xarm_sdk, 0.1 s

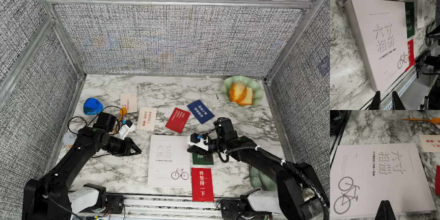R 213 -73 112, 4 83 -56, 100 -5 0, 0. L 188 153 136, 5 -71 -70, -17 -70 69, 14. Camera -132 24 933, 56 2 -83, 4 -100 0
right.set_servo_cartesian([213.1, -73.4, 111.7, -179.9, -55.9, 87.2])
right.set_gripper_position(0)
left.set_servo_cartesian([187.7, 153.1, 136.3, 135.3, -8.9, -4.9])
left.set_gripper_position(131)

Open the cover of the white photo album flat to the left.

right.set_servo_cartesian([197.5, -106.6, 81.9, -178.3, -57.4, 88.8])
left.set_servo_cartesian([197.3, 146.7, 116.6, 139.9, -0.9, -0.4])
left.set_gripper_position(126)
